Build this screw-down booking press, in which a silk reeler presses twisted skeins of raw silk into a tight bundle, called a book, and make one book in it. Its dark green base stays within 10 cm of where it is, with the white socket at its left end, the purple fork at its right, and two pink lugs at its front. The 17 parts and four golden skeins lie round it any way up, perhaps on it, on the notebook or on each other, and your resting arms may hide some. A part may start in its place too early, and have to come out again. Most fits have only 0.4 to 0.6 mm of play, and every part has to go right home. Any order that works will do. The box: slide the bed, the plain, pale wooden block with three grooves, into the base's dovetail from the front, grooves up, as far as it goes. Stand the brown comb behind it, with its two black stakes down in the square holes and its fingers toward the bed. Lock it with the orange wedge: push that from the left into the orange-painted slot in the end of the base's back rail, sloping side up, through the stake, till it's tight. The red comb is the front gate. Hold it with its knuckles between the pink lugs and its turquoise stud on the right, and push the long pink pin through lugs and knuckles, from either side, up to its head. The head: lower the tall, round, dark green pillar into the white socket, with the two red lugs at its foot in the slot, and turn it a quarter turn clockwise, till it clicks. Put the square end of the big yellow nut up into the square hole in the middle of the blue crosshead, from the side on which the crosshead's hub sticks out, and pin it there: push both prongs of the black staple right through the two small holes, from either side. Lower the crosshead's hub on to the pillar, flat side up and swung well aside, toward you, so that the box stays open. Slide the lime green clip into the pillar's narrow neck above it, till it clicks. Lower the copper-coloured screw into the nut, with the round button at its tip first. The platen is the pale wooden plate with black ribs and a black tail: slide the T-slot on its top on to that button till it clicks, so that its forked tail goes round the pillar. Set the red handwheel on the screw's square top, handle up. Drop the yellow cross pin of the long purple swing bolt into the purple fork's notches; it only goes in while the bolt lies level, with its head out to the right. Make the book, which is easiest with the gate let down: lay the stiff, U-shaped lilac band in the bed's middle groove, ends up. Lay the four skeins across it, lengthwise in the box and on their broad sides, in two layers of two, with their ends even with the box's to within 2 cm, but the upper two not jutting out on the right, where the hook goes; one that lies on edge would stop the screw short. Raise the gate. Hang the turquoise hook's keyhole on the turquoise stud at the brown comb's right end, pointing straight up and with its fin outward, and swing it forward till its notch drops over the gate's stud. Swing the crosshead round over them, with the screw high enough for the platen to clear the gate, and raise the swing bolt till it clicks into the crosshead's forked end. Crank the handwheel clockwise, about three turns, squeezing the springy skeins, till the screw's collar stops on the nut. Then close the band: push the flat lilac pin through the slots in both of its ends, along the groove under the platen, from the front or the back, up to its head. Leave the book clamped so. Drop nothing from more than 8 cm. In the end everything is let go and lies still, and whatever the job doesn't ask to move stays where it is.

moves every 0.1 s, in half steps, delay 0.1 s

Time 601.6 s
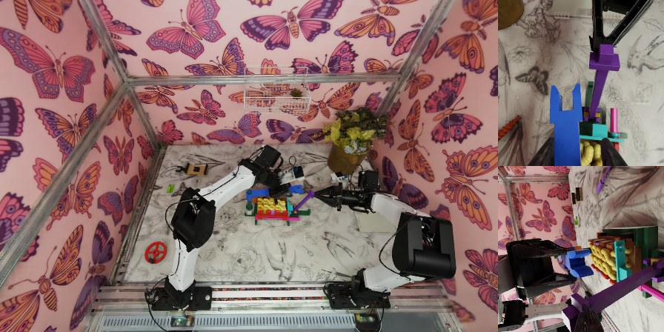C551 R561681359408524531522597493000 L539684366569572505504503400042

L497516456491514504500
L499516456491512504500
L499514463491510504500
L498516467491508504500
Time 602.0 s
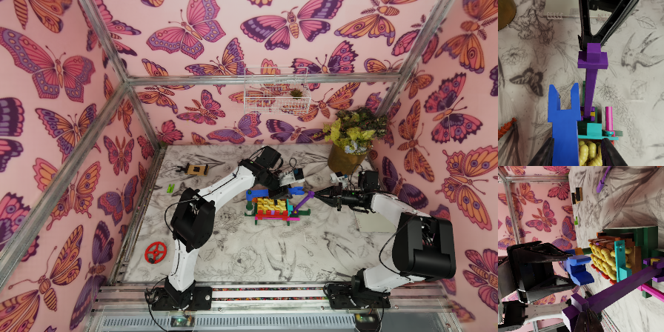C551 R561681359408524531522597493000 L539684364569572503500504400042

L498514468491506504500
L497514470491506504500
L497514470491506504500
L498514475491504504500
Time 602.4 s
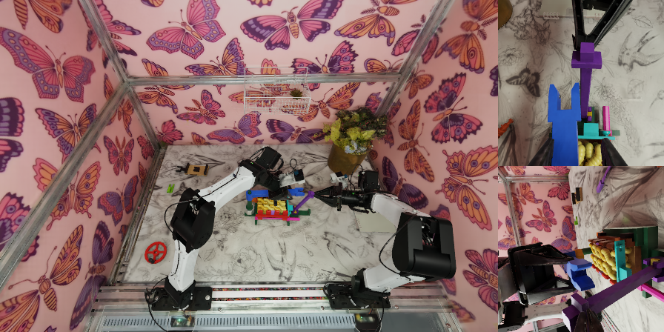C551 R561681359408524531522597493000 L539685363569573501498503400042

L498510483493502502500
L498506493
L497504497
L498504500
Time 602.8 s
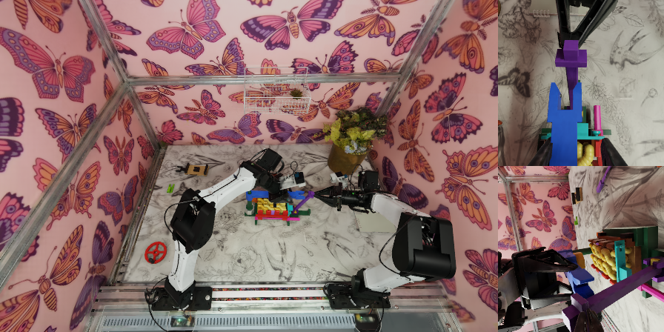C551 R561681359408524531522597493000 L540686360568573498496500400042

L498504501
L498504501
L498504501
L498504501
L498504501
L498504501
L498504501
L498504501
L498504501
L498504501
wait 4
R494500499
R488498497
R484498498
R483498496500498502500
R481498493
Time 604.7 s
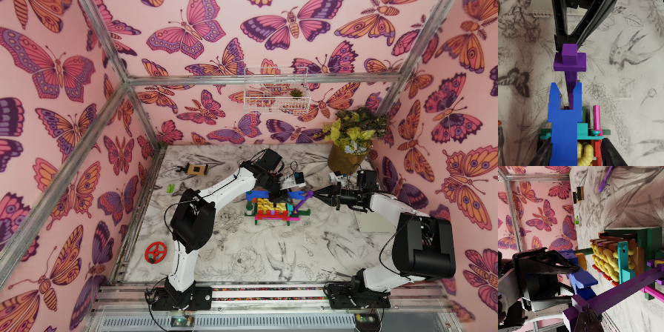C551 R560681360407523530522597494000 L540686360568573497496500400042

R481498493
R480498491
R485498492
R485498494
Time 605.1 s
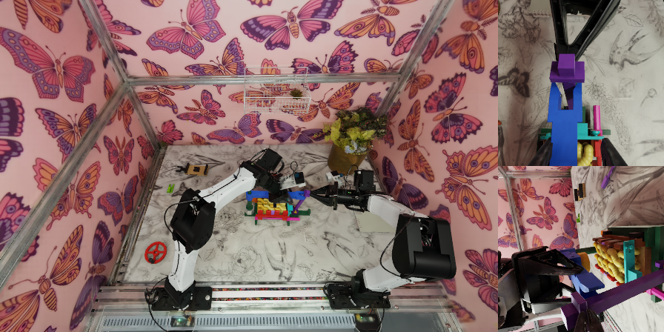C551 R557680359407522529522597494000 L540686360568573497496500400042

R485498496
R483500496
R483498496
R479498495
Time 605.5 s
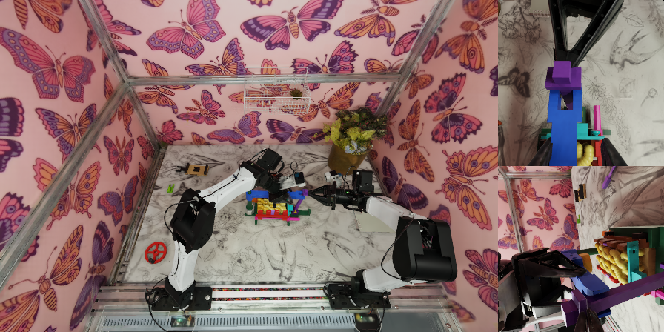C551 R556680360407523530522597493000 L540686360568573498496500400042

R500500500
R500500500500500500500
hold
hold
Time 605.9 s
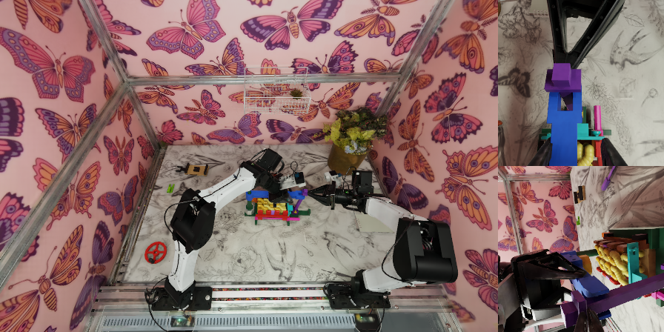C551 R555680360408523531522597493000 L540686360568573498496500400042

R494498499
R488498497
R485496496
R478496496
R475494494502496500500
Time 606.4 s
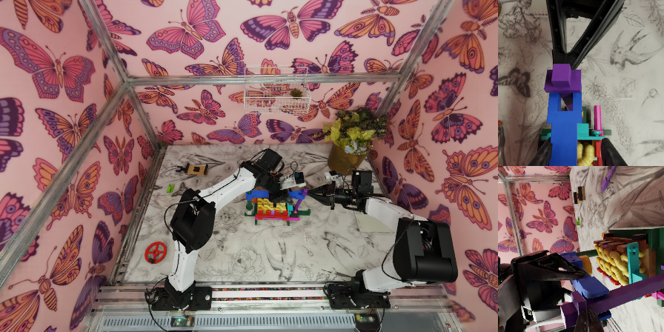C551 R555680360408524531522597492000 L540686360568573498496500400042

R473494491
R478494490
R480494491
R486496490
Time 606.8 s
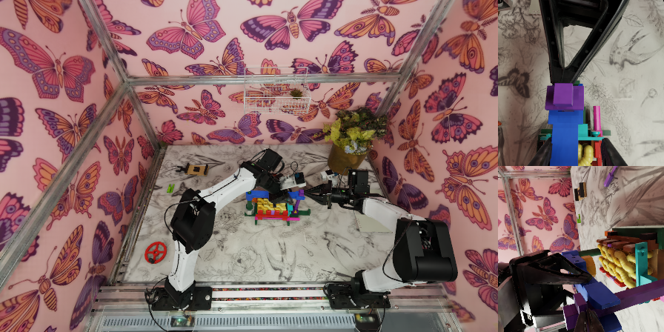C551 R551679360407523529522597493000 L540686360568573497496500400042

R491498494
R492498492
R492498492
R492498492
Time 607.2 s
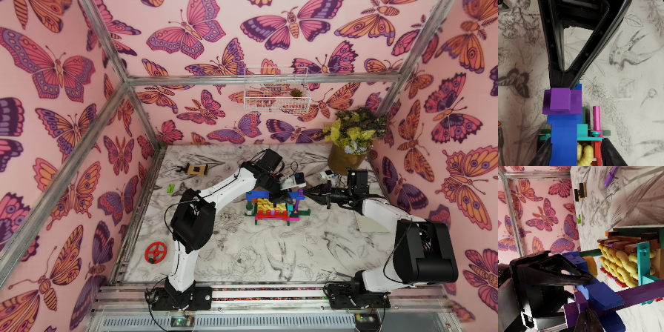C551 R551679360407524530522597492000 L540686360568573497496500400042

R492498492
R492498492
R492498492
R493498494
